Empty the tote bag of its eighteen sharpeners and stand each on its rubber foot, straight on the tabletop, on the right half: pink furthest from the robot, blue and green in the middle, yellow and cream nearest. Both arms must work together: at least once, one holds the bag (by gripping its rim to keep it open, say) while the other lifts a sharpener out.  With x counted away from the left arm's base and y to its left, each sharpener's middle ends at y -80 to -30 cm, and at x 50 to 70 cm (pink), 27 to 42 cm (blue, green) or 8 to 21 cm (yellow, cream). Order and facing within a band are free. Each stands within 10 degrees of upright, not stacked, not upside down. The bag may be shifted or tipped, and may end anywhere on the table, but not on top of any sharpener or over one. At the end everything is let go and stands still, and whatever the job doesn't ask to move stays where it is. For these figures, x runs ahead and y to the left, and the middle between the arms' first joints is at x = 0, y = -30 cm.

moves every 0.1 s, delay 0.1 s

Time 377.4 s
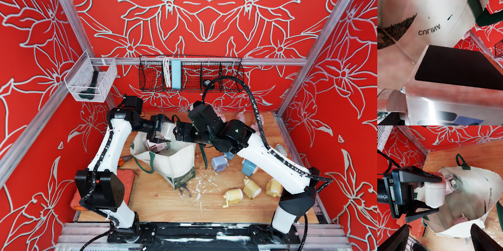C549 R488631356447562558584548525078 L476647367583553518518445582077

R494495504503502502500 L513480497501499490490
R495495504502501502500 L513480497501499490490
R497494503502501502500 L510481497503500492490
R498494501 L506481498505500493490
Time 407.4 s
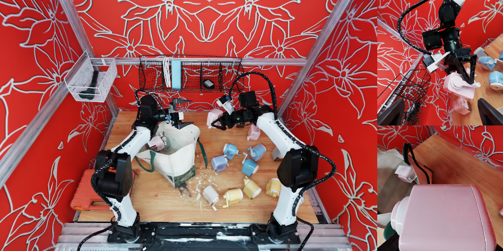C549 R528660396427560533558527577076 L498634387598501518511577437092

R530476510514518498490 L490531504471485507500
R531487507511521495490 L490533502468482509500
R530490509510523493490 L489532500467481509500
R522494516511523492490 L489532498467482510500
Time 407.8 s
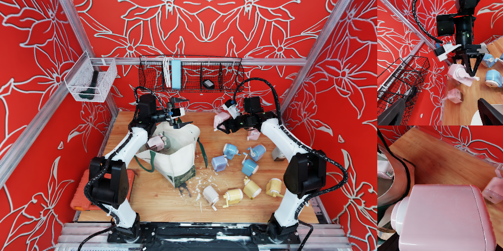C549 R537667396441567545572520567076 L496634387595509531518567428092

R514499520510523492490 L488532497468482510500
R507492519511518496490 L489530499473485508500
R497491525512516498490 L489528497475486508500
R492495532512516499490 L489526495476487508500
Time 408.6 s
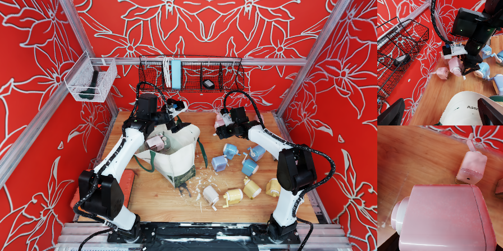C549 R540688404474577558591500542076 L491636385581532550535542416092

R478485548519514506490 L484522488477485507500
R476480551522514508490 L483524487476484508500
R477476548521513509490 L484523487478486507500
R475479547521513510490 L482522485478485507500
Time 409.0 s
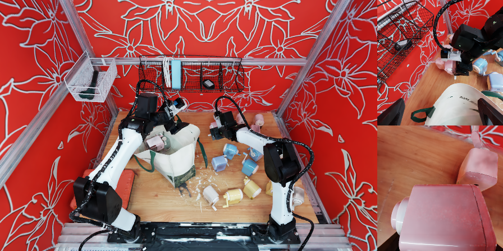C549 R535699412484575564595494532076 L488636383572541556546532417092

R473480547522513511490 L479524483476484508500
R477476542521511511490 L481523484479486507500
R476478541521511512490 L479523481478484507500
R475479542522512513490 L476525478476482507500
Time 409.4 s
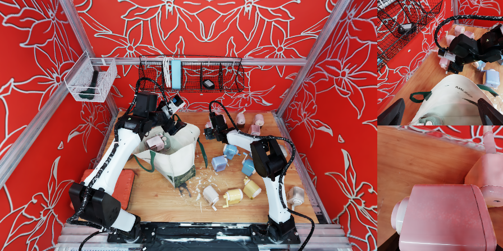C549 R530707419489570570597491523076 L484636380562551559557523421092

R479471538521510513490 L481524482479486507500
R481475532520508513490 L478523480479485507500
R485484525516507512490 L475525476477483507500
R488489523514506511490 L470526471475480507500
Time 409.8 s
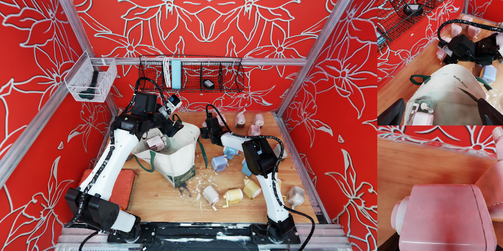C549 R525710426492562578598493516076 L479637376552560561568515428092

R490495518511504509490 L468525468475478507500
R492494512508503507490 L466526466474477508500
R494493508505502506490 L465528465474477508500
R495492506504501505490 L464530463473477508500
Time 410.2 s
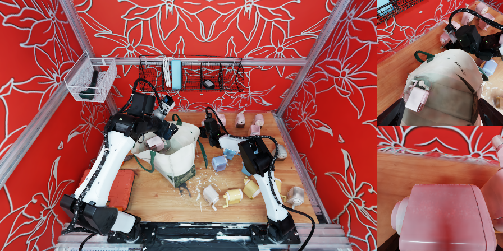C549 R524711429492555583599496512076 L471637370538570560581506442092

R495492505503501505490 L463531461473477508500
R495492505503501505490 L466528462475479508500
R495492504503501505490 L468526464477480508500
R496496504502501504490 L476523472482487507500
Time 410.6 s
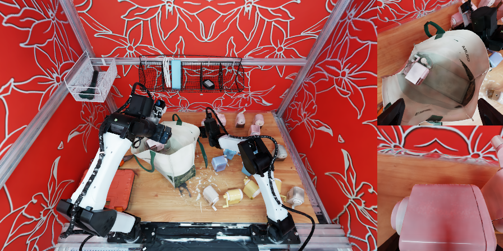C549 R524711430492554584599497511076 L464641362524581554591500460092

R496499504502500504490 L482520479485492506500
R496504503502500503490 L488518484488496505500
R497508502 L491517487489498505500
R497509501 L492516488490499505500
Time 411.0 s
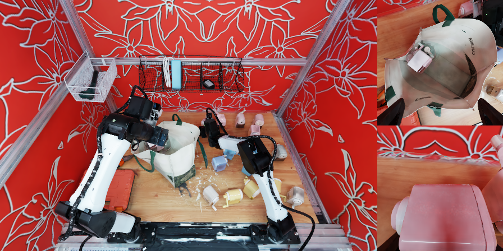C549 R523711431492552585599499510076 L460642359519584551595499468092

R498511500 L492515489491500505500
R498511498498499500514 L494514491492500504500
R499511497498499500507 L496512493493501503500
R499511497497499500506 L497510496495501502500
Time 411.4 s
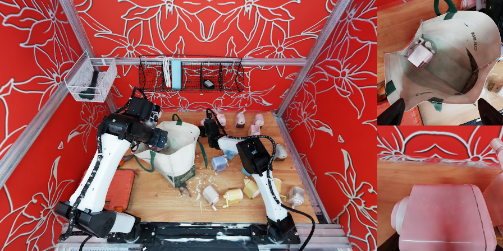C549 R523712431492550586600500510081 L459644356516587547595499469092

R498505497 L498507499496501502500
R498499498 L499505500
R498497499 L500503501
R498496499
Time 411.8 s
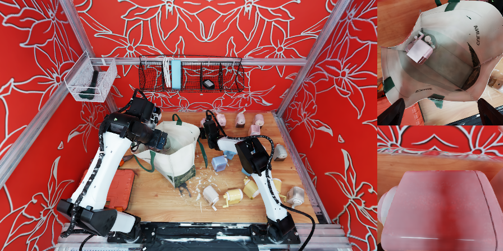C549 R523715431492552585600499509084 L459646355515589543595500468092

R499493496
R499489494
R501481488
R501471483
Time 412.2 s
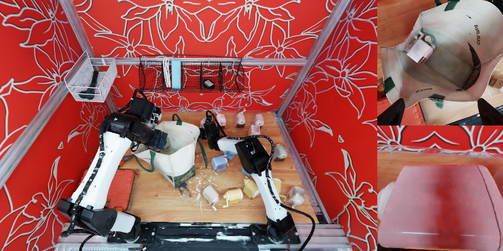C549 R523716430492553585600500510084 L458646356515589543595500468092

R501464481
R500460485503499501500
R500459490504500502500
R501464493504500501500
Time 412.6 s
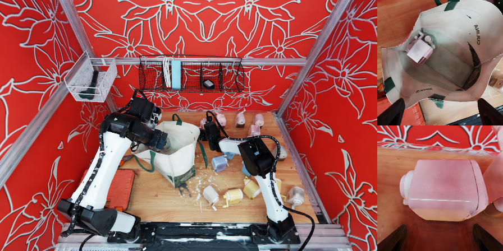C549 R523711424491555583599499511084 L458646356515589543595500468092

R502471495503501501500
R503476495
R503476495
R503475494
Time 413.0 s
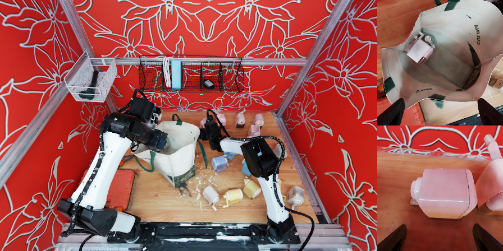C549 R523708422490554583599499512084 L458646356515589543595500468092

R503472495503501501500
R503470495504501501500
R503472497504501501500
R503476498504502501500
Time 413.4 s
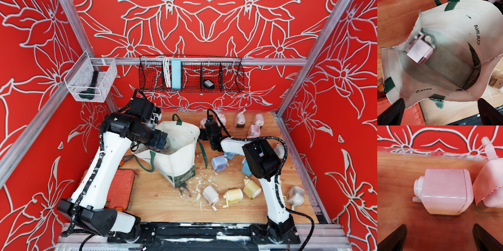C549 R523705420490555583599500512084 L458646356515589543595500468092

R503480500503502501500
R503481500503502500500
R503481500503502500500
R503480501504502500500
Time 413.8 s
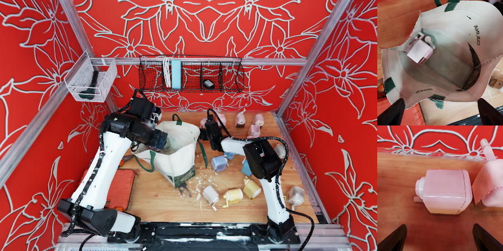C549 R523705420490555583599500512084 L458646356515589543595500468092

R503481501504501501500
R502486501503501501500
R502494501
hold
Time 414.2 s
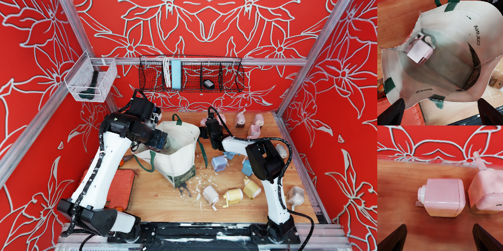C549 R523700420491552585599500511084 L458646356515589543595500468092

R501502501
R500502501
R500502501
R500502501
R500502501
R500503500
